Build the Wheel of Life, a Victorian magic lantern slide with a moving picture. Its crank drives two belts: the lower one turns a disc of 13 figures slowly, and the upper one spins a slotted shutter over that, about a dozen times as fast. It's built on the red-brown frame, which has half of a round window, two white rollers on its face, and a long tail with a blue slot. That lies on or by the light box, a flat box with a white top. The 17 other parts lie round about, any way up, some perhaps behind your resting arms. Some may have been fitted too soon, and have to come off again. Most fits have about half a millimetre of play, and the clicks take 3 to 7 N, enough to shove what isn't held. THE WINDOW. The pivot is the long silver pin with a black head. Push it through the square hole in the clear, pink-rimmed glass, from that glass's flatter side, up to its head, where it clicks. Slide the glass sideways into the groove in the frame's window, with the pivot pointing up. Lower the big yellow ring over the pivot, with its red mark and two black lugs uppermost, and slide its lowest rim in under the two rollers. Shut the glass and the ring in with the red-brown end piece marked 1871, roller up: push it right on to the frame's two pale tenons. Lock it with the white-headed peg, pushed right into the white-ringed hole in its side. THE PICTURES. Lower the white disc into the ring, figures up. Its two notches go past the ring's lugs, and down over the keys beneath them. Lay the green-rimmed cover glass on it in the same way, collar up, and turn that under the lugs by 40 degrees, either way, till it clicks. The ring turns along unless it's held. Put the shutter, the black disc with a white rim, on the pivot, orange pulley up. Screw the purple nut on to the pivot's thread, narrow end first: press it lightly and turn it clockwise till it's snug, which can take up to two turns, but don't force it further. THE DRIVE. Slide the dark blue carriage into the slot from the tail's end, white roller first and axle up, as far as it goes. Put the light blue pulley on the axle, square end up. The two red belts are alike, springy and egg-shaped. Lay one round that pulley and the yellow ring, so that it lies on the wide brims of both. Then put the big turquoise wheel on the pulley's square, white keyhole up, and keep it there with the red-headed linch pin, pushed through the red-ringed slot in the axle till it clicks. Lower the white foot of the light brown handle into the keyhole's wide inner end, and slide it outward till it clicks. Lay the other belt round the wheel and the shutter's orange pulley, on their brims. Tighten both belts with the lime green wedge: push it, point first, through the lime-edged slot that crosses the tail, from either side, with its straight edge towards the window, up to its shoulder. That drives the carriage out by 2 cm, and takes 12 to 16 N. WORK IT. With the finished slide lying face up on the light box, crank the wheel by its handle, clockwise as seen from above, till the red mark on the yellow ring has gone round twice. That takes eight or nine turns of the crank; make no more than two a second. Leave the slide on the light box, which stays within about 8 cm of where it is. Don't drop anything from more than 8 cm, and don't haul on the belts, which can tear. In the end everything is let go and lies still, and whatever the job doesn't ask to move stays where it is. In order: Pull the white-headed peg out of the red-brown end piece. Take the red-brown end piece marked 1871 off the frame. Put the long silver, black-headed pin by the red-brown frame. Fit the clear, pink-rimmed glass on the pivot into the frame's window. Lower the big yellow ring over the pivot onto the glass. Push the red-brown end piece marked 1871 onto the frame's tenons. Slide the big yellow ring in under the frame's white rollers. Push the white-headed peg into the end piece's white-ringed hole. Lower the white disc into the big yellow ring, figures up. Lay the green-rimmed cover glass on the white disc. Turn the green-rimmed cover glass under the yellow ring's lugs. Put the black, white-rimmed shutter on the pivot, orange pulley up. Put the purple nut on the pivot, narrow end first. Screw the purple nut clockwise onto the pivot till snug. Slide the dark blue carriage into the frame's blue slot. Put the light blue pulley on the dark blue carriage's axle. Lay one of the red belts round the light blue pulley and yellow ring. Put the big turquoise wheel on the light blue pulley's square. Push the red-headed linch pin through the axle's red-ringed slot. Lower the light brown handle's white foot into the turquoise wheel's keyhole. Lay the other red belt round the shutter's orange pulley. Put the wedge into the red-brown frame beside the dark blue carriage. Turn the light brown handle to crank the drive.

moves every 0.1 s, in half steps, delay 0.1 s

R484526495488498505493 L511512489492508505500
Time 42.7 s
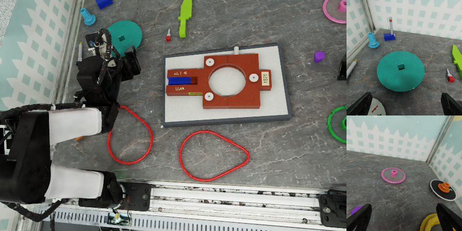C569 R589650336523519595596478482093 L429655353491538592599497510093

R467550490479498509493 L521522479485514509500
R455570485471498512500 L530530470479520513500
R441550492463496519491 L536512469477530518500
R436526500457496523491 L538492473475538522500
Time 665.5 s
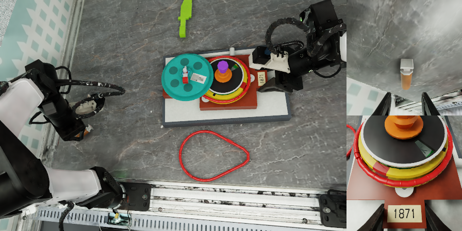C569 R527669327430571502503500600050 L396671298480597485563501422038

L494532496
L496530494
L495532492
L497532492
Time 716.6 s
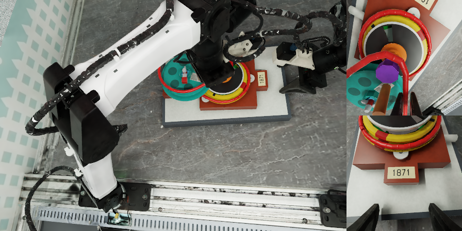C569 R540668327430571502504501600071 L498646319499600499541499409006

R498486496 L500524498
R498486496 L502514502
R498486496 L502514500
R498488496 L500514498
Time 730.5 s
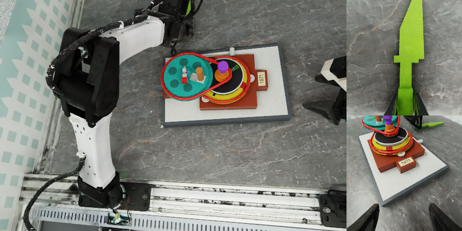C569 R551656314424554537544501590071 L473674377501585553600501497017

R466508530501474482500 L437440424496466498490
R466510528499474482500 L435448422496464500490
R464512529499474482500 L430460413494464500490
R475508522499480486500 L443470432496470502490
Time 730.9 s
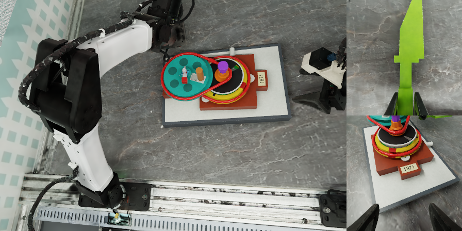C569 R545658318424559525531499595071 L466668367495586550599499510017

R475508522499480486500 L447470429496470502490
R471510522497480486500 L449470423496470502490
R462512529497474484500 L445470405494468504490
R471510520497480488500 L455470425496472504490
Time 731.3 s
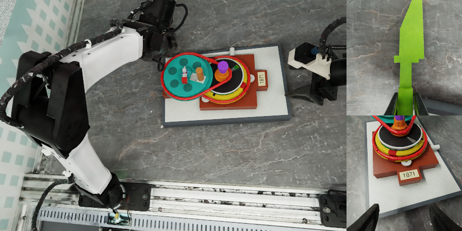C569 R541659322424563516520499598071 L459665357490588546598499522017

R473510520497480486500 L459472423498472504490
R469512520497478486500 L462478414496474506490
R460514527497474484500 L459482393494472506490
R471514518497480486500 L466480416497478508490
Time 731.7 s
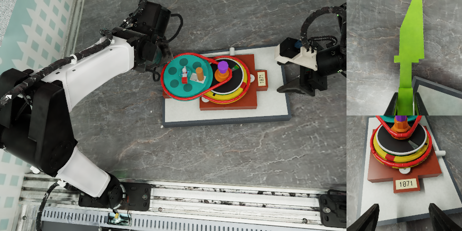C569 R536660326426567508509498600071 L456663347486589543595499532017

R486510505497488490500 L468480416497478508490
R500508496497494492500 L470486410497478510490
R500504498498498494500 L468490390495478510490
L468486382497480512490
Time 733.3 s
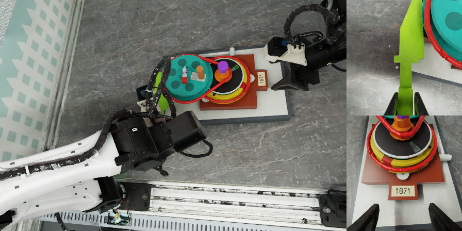C569 R534661327429571504504499600071 L467657292492587549598499518017

L502510448517516511490
L512512445517520511490
L496512468515510513490
L497512478517506511490
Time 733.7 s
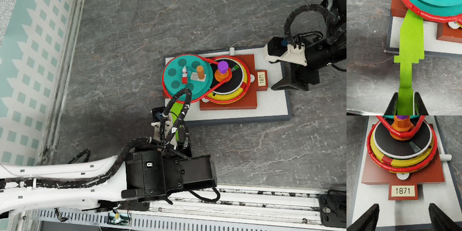C569 R534661327429571504504499600071 L474659281499585552600499503017

L501510486519506509490
L509510481519510509490
L511506483517508507490
L508498493516504505490
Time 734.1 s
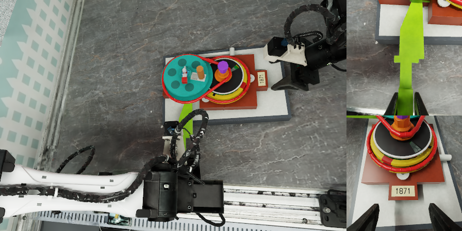C569 R534661327429571504504499600071 L477663276500584555600501498017

L502498504516502503490
L495500510516502503490
L489504513514500505490
L487508515515502507490
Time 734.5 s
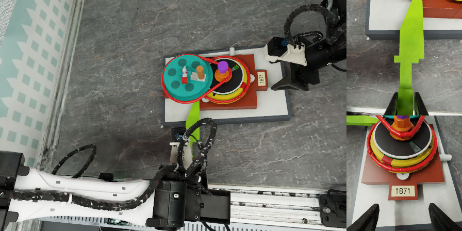C569 R534661327429571504504499600071 L480664275502583556600500497017

L487512513515504507490
L489514513515504507490
L489512511512504505490
L489506511512506505490
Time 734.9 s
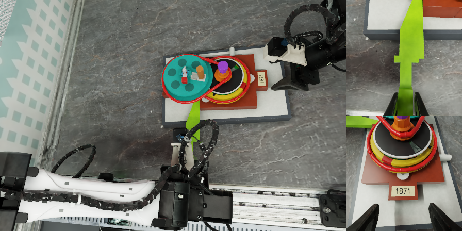C569 R534661327429571504504499600071 L480666275501582557600501497017

L487502509510506505490
L487500509510506505490
L487498509510506505490
L487498509510506505490
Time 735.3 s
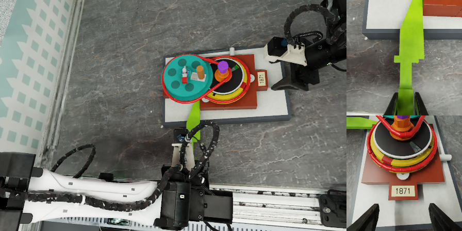C569 R534661327429571504504499600071 L480667275501582558600501497017

L489496509510504505490
L490494507508502503490
L492494507506502502490
L492494507
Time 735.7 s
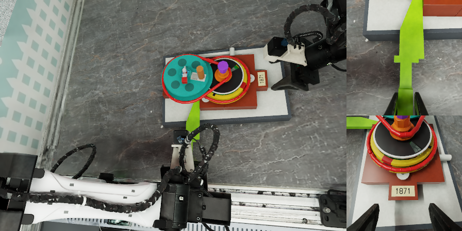C569 R534661327429571504504499600071 L480667276501580560600502495017

L494494504
L496496502
L496498502
hold
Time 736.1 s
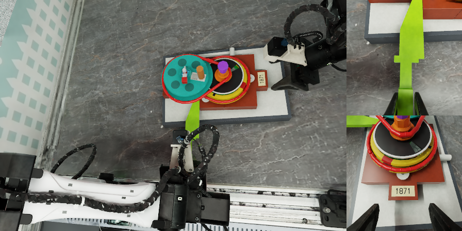C569 R534661327429571504504499600071 L479667276502579561600502494017

hold
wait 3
R488510501
R480520499
R474526502
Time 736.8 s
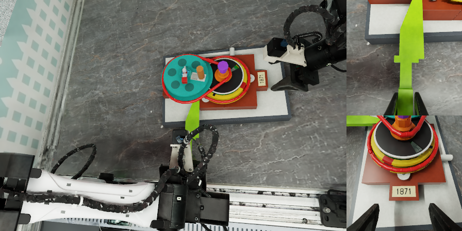C569 R533662326429571503503499600071 L479666276502579561600502494017

R480522505
R485516511
R489514513
R489514511
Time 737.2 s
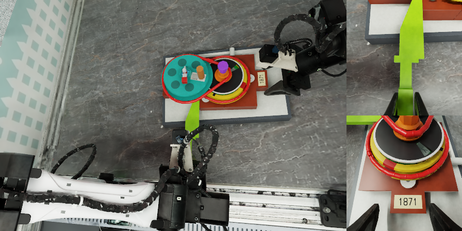C569 R529665325429570502502500600071 L479666276502579561600502494017

R489516509
R489514509
R491514511
R495510510
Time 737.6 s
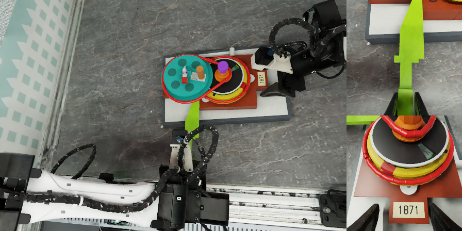C569 R527667325428570502502500600071 L479666276502579561600502494017

R499508510
R503504510
R503504510
R503504508
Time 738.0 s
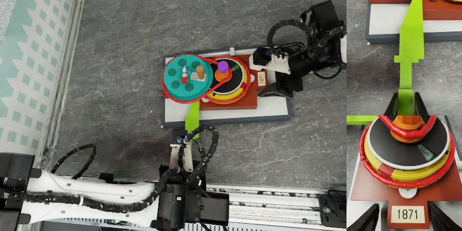C569 R527668326428570502502500600071 L479666276502579561600502494017

R503504508
R502504506
R502502504
hold
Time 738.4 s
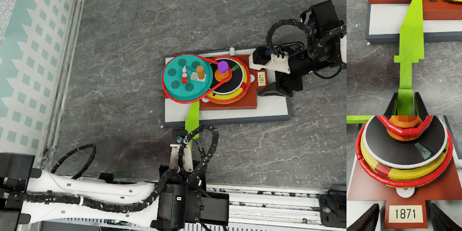C569 R527668326429570503504499600071 L479666276502579561600502494017

hold
hold
R500500500498500500460
R500500500498500500460
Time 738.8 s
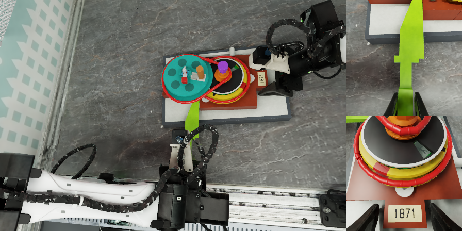C569 R527669327429571503504500600052 L479666276502579561600502494017

R500500500498500500460
R500498500498500500460
R500498500498500500460
R500500500498500500460
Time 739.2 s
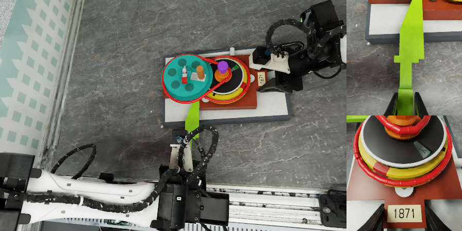C569 R527669327429571503504500600050 L479666276502579561600502494017

hold
hold
hold
hold
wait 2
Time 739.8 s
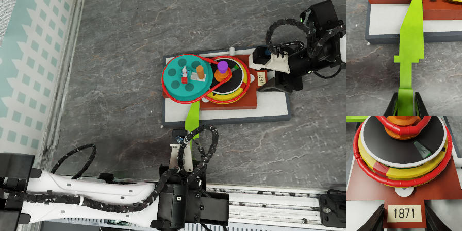C569 R527669327430571503504500600050 L479666276502579561600502494017

hold
L502502500
L502502504
L502502506500498500490
L502504506
L502504506
L502504506
L500504506
L500506506
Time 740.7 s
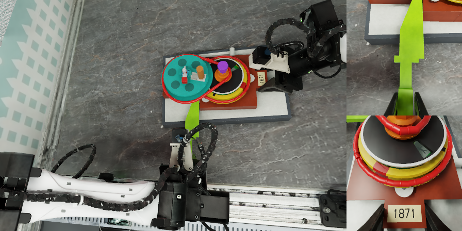C569 R527669327430571503504500600050 L479667277502579561600501495017

L500506506
L500506506
L500506506
L500506506
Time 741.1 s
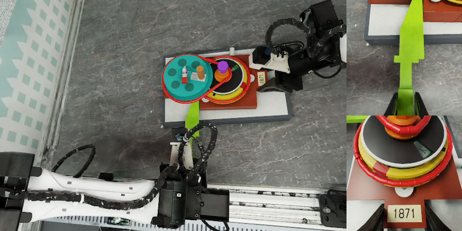C569 R527669327430571503504500600050 L479667278502579561600501496017

L500504506
L500504506
L500504506
L501504508500500504490
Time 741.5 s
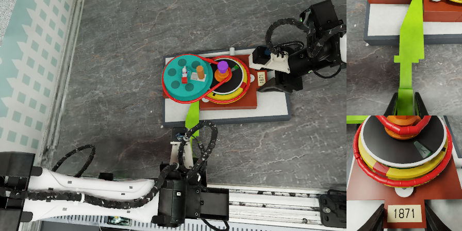C569 R527669327430571503504500600050 L479667278502579561600501496017

L500504506
L501502508
L502502506
L502502504
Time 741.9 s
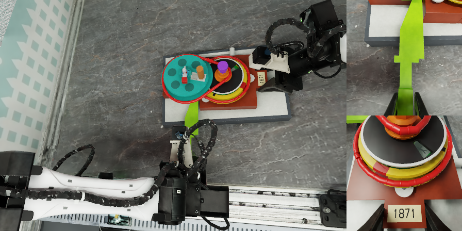C569 R527669327430571503504500600050 L479667279501580561600502496017

L502502502
L502502502
L502502502
L502502502
L502502502
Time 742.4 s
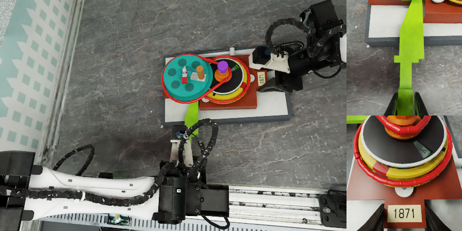C569 R527669327430571503504500600050 L479667279501580561600503496017

hold
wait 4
L504500504
L505498508
L505498510498502500490
